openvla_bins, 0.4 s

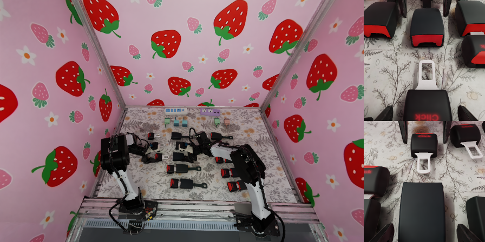R 3 220 945, -84 36 41, -2 -77 64, 68. L -160 224 945, 80 37 48, 1 78 -63, 70. Camera 903, -1 -63 -78

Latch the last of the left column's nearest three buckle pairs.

128 128 128 128 128 128 179 128 129 129 128 128 128 184
